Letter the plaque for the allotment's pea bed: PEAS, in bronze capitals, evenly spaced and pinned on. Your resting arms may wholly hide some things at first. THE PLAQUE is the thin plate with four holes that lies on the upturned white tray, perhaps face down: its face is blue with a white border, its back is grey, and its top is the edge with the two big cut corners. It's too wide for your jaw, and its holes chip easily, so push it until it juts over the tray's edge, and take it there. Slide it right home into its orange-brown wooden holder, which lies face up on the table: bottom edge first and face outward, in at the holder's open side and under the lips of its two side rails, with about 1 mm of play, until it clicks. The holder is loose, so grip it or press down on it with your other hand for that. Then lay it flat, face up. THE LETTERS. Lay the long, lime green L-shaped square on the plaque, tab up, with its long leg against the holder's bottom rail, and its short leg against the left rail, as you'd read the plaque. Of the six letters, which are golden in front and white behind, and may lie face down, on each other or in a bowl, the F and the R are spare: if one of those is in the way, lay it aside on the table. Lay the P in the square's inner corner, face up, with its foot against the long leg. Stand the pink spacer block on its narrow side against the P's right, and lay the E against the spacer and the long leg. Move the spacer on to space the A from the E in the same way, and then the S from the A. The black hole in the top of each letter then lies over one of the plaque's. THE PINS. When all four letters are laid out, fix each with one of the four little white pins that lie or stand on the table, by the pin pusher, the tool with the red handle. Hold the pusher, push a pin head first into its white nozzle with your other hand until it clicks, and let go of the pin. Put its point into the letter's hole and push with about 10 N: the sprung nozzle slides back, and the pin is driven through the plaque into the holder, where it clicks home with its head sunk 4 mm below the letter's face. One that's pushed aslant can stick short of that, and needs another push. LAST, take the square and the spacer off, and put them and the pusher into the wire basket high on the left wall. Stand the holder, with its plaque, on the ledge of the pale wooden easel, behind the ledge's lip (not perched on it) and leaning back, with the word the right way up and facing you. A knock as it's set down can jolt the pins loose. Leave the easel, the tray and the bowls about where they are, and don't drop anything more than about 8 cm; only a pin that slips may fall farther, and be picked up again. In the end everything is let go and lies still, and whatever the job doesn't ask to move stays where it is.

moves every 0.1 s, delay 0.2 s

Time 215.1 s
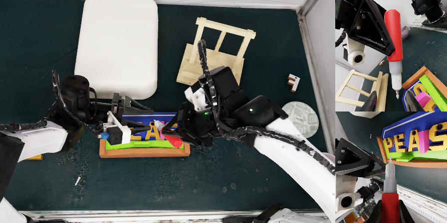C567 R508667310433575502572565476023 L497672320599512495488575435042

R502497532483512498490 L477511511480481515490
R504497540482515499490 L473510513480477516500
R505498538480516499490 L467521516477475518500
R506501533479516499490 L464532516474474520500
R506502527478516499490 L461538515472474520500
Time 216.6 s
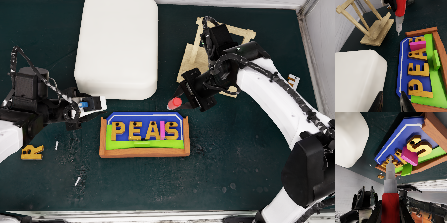C567 R512674332439578488550526418023 L468679331580550533515536408026

R502513495488510500490 L452542501476476519500
R500503501494506501490 L453546498475477519500
R500502501496504501490 L453548497474477519500
R501502500496503501490 L461540495478482516500
R502502499496503501490 L464538493480483515500
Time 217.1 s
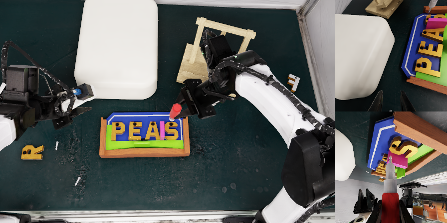C567 R514681328439577482539510408023 L454686335562568539534521409026

R502503499496502501490 L466536492481484515500
R501503498497501500490 L467536492481484514500
R500503498 L470532491483486513500
R500502498 L473530490484488512500
R500502498 L476529489485489512500
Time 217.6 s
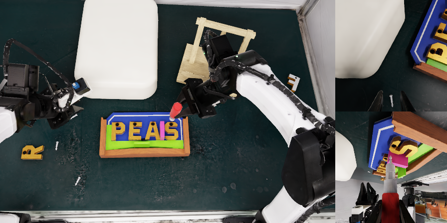C567 R514681328438576482536508407023 L448693337550578538546513412026

L477529489485489511500
L478529488485490511500
L480528487485490511500
L480528487486491511500
L480526487486491511500
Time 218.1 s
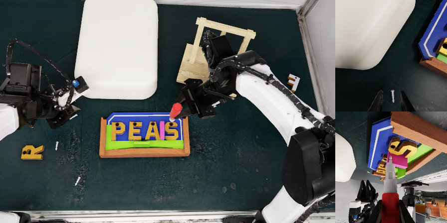C567 R514682328438576482536507407023 L444698337544582536553509416026

L482523486488493510500
L484520486489494509500
L485519486489496509500
L485518486490496508500
L486518486490497508500
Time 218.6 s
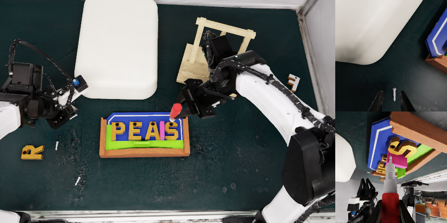C567 R514682328438576481536507407023 L443700338540585536557508418026

L487516486491497507500
L490512488492498506500
L493507492495498504500
L496504495497499502500
L498501499
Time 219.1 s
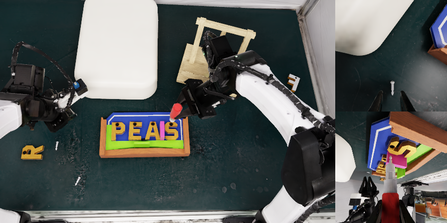C567 R515682328438576481536506407023 L440704335534589530559505419026

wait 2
L501499501
L501499501
L501499501
L501499501
L501499501
L501499501
L501499501
R500504501499500500490 L500503502500501500500
R501507501498500499490 L498507502499501500500
R500507501 L498507502
R500507501 L498507502498501500500
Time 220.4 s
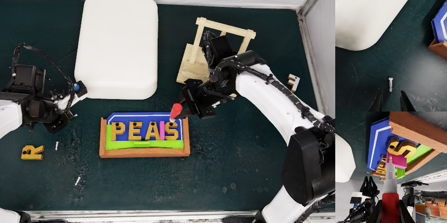C567 R515682328438576481536506407023 L439705334532591528559504419026

R500506501499500500490 L498506503
R500507502 L499507503499501500500
R499505502 L499509501498501500500
R499502503 L499508501498502500500
R499499503 L499505502
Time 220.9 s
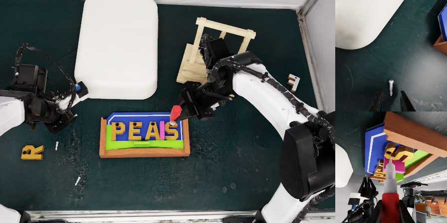C567 R515686327440577478536502407023 L439708334532592524559501419026

R499499504 L499502501
R499499504
R499499504
R499499503
R499499502
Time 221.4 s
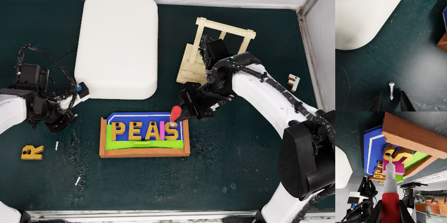C567 R515686327440577478536502407023 L439710334532592522558500419026

hold
hold
hold
hold
hold
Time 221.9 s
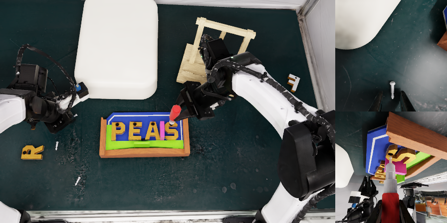C567 R514686328439576479536503407023 L439710334532592523557500418026

R500501500499500500490 L500501500500499500474
R500504501498500499490 L500501500500499500474
R500506502 L500501500500499500491
R500507502497500499490 L499503497
R500503502 L499502497
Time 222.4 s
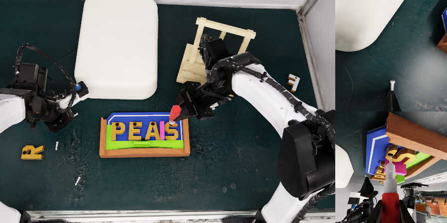C567 R514687328439577478536502407023 L439709335533592523557501418000

R500500503 L499502497
R499501503 L499502497
R499503504499500499490 L499501498
R499503504 L499501498
R499505505498500499490 L499501498
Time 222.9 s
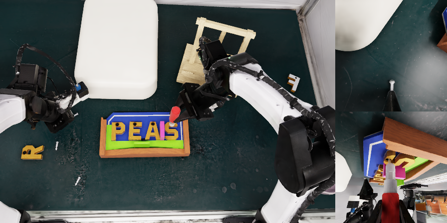C567 R515689328440577477536500407023 L439710335533592523557500418000

R499504506498500499490 L499501498
R499503505 L499501498
R500503504 L499501498
R501503503 L499501498
R501503502 L499501498
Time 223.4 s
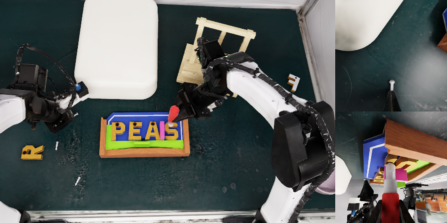C567 R514691329440576475536498407023 L439710335533592523558500418000

R501503502 L500501498
R501503502 L500501498
R501502502
R502502502 L499501498
R502502502
R502502501
R502502501
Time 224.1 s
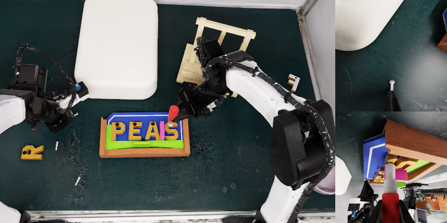C567 R514691329440576474536497407023 L439710335533591524558500418000

R501502501
R501502501
R501502501
R501502501
R501502501
R501502501
R501502501
R501502501
R501502501
R501501501
R502501502 L500500500500501500518
R504501502 L500500500500501500518
R504501502 L503501501500502501513
R503501502 L506499506502505500500
R503501502 L504499506502504500500
R503501502 L504499506502504500500
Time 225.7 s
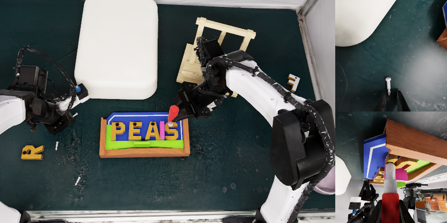C567 R514691329440576474537497407023 L439711333532592522558499418017

R503501502 L504499507502503500500
R503501502 L504499507
R502501501 L504499507
L504499507
L504499506
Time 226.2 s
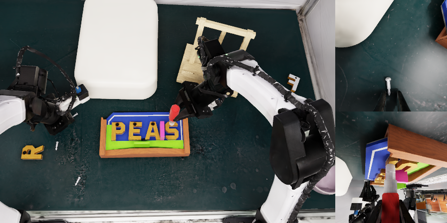C567 R514691330441576474536497407023 L439711333532592521556500417017

L503499505
L502499504
L501499504
L501499503
L501499503
L501499502
L501499503
L501499502
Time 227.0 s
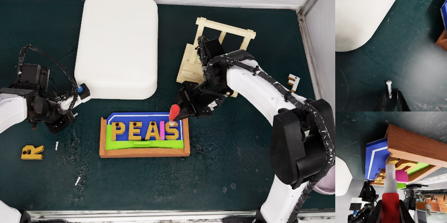C567 R514691330441576474536497407023 L439711334532592521555500416017

hold
hold
hold
hold
R499503499 L500499500500499500483
R498505498 L500499500500499500483
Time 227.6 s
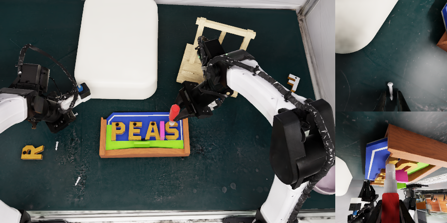C567 R514691330441576474536497407023 L440711335532592522555501416017

R499508498 L499499500500499500495
R499511498
R499514498
R499514498
R499512498
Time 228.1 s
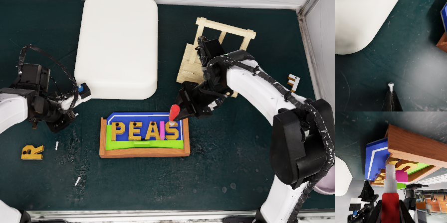C567 R514692330441576474536497407023 L440711335532592522555501416003

R500508498
R500507498
R500506498
R500506498
R499505498
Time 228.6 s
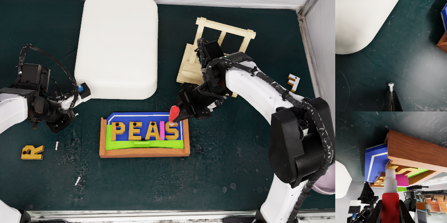C567 R514693330440576474536497407023 L440711335532592522555501416003

R500504498
R500504498
R500504498
R500504498
R500504498
R500504498
R500504498
R500504498
R500504498
R498501498499500500490
R497497497
R497497497 L500496499
R498497497 L500493499502499500498
R498490497500500501490 L500485499504499499498
R499483497501500501490 L501480499506498498498
R499474495504499502490 L504474500508501493498
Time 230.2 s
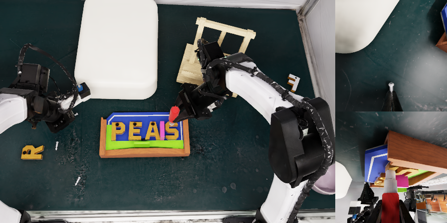C567 R514694330440576475536497407023 L440709335532592523555502417003

R499465493506499503490 L507471499509505488498
R499454493506500503490 L512474498510508484498
R499448493505500503490 L517478497511511482498
R486453496502495510490 L523482497512513480498
R473455500502490519490 L526482500514514479498
